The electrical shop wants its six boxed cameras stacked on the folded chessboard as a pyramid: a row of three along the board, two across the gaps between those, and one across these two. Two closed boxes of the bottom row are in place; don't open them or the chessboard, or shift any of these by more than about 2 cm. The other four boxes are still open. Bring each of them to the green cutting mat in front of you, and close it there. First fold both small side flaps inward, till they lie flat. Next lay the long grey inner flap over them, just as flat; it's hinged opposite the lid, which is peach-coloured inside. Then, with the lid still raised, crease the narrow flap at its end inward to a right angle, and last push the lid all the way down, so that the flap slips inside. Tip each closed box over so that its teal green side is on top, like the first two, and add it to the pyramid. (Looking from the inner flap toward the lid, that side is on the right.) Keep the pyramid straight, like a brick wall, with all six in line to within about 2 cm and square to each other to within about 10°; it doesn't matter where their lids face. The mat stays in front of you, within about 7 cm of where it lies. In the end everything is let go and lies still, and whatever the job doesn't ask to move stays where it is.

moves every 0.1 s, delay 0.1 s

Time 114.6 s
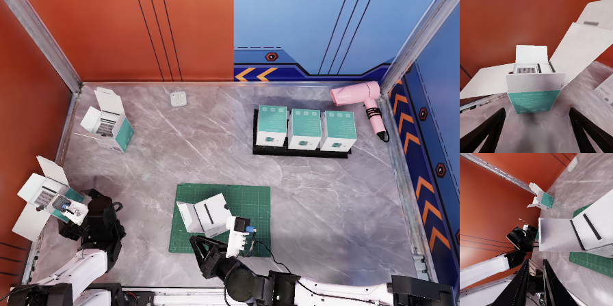C564 R482689291427522564543588520022 L388712321419530551551493586093

R501529498508499472494
R496526497508498473494
R495524497509498473493
R497525498509498473500
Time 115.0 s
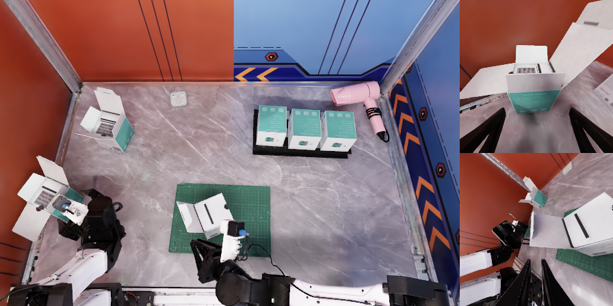C564 R480694291432533565561576525015 L388712321419530551551493586093

R497525498509498472495
R498524499509498472500
R499523499509498472500
R500523499509498473500
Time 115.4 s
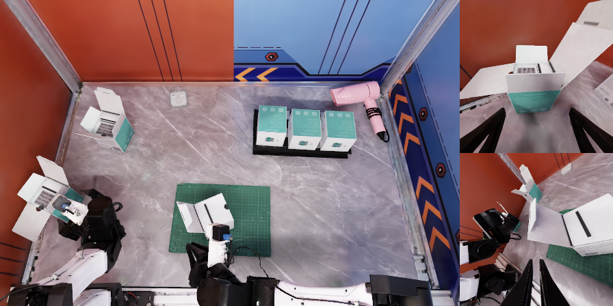C564 R477699289438543566574559531011 L388712321419530551551493586093

R503520499507499478500
R503515500505499483500
R502511500504499487500
R499508500504499490500
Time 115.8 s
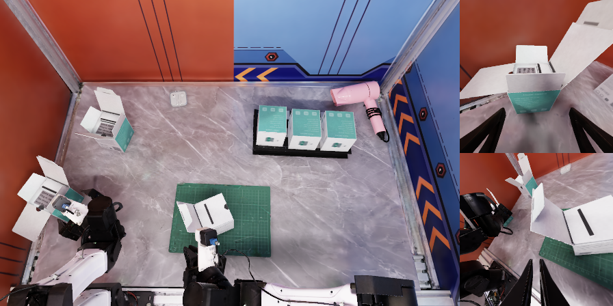C564 R475702289444549567581547534011 L388712321419530551551493586093

R498508500504499491500
R497508499503499491500
R498507500503499491500
R500506501502500493500
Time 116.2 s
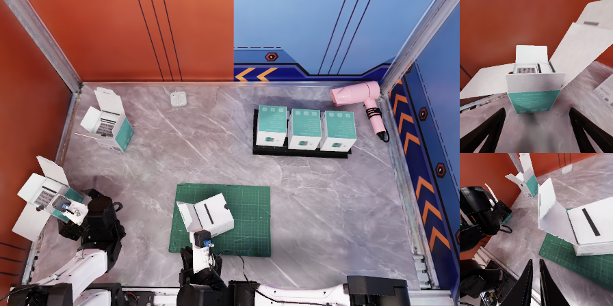C564 R473702288445550567582544536011 L388712321419530551551493586093

R503507501502500493500
R505507502502500494500
R505507502502500494500
R505506502502500494500
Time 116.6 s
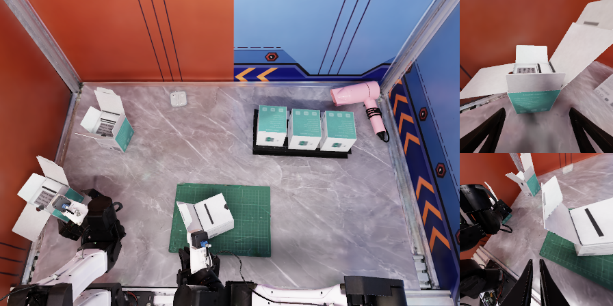C564 R473702288445550567583543536011 L388712321419530551551493586093

R505506502502500494500
R504505501502500495500
R502504501501500497500
hold
